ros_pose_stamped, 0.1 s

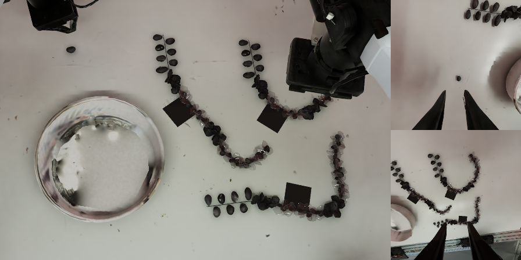R 321 -234 169, 11 -2 -99, -19 -98 0, 36. L 487 145 87, 7 -22 -97, -96 -27 -1, 30. Camera 1 2 853, 34 -8 -94, -4 -100 7
right_pose: {position: {x: 0.3207, y: -0.2343, z: 0.1689}, orientation: {x: 0.994, y: -0.095, z: 0.058, w: 0.007}}
right_gripper: {position: 0.0360}
left_pose: {position: {x: 0.4869, y: 0.1449, z: 0.0872}, orientation: {x: 0.792, y: -0.599, z: 0.096, w: 0.066}}
left_gripper: {position: 0.0299}

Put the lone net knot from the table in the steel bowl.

right_gripper: {position: 0.0356}
left_pose: {position: {x: 0.4813, y: 0.1590, z: 0.0727}, orientation: {x: 0.791, y: -0.606, z: 0.057, w: 0.055}}
left_gripper: {position: 0.0301}
